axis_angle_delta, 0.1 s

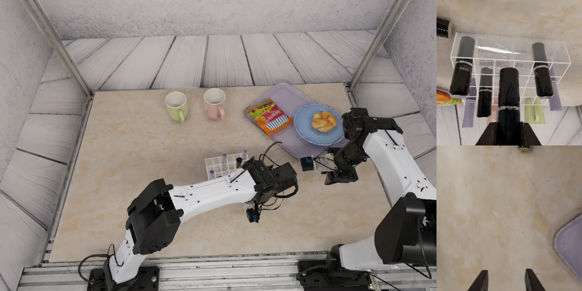R 249 -306 138, -1 16 -99, 100 0 -1, 33. L 264 -38 120, 58 20 -79, -30 95 3, 20. Camera -83 26 873, 53 -1 -85, -3 -100 -1

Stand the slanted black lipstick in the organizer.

right position: 0.0 0.0 0.0; rotation: 1.00 -0.02 -0.01 0.1; gripper: 3.3
left position: 0.1 0.0 0.1; rotation: -0.89 -0.43 -0.17 0.5; gripper: 0.8
